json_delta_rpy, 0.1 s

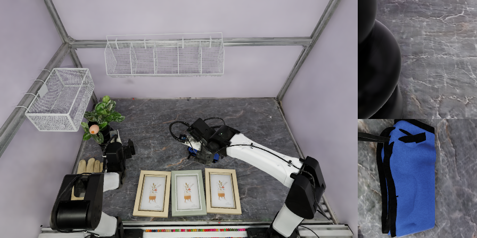R 315 -50 158, 48 0 -88, 83 -32 45, 90. L 382 346 86, 88 24 -40, 25 -97 -5, 91. Camera -108 67 872, 63 -1 -78, -1 -100 0

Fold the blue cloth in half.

{"right": {"grip": 1.00}}
